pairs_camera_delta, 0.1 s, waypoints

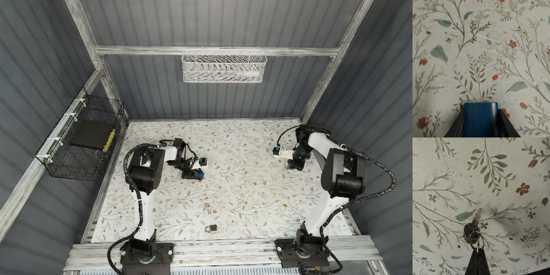R 428 150 964, -2 64 77, 48 -67 56, 1. L -33 192 987, 70 52 49, -9 75 -66, 38. Camera 890, 1 -65 -76

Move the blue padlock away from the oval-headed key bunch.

R: position x=+4 y=+26 z=+1 rotation rx=-3.7 ry=+0.6 rz=-0.6 grip=-1 | L: position x=+0 y=+0 z=+0 rotation rx=-0.1 ry=+0.2 rz=+0.5 grip=-3
